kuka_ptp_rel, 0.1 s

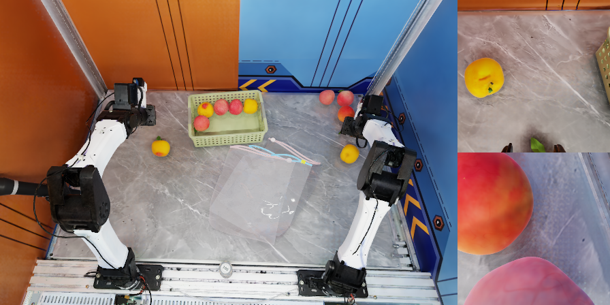R joints -16 135 103 -26 1 0, 552 -465 33, 52 -15 -84, -28 -96 0, 55. L joints -1 105 84 -25 0 0, 503 298 173, 69 -1 -72, -1 -100 0, 27. Camera -99 -11 933, 51 3 -86, 3 -100 -1

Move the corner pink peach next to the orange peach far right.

R: GRIP(50.7)
L: GRIP(26.4)
